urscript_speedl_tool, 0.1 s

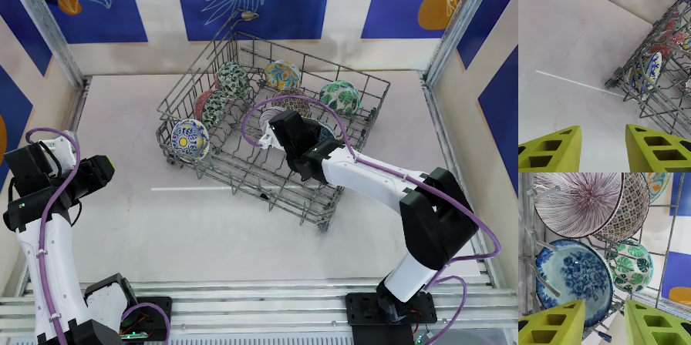R 109 761 579, 14 56 82, 17 -83 54, 26. L -354 703 438, 15 62 77, 90 -42 16, 29. Camera 938, -1 86 52, 100 1 0

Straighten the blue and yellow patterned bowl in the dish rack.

speedl(in_tool([0.044, -0.015, -0.012, 0.22, 0.06, 0.66]), a=5) # right
rq_move(183) # right
speedl(in_tool([0.000, 0.000, 0.000, 0.00, 0.00, 0.00]), a=5) # left
rq_move(176) # left
